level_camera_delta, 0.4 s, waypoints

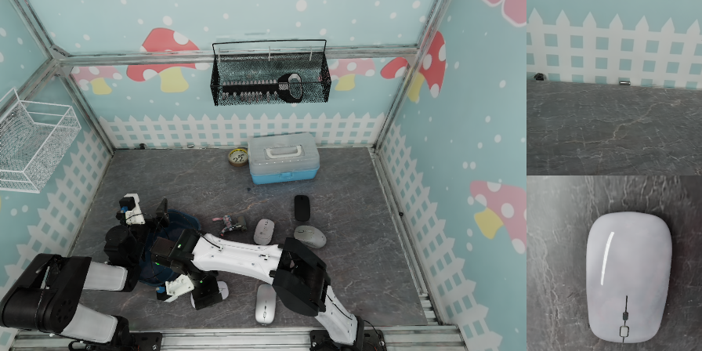R -159 802 246, 1 100 -3, -34 4 94, 83. L -366 746 489, 3 5 100, 100 -7 -2, 93. Camera 888, -1 78 63, 100 1 0

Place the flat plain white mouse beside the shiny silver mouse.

R493505505503502499501
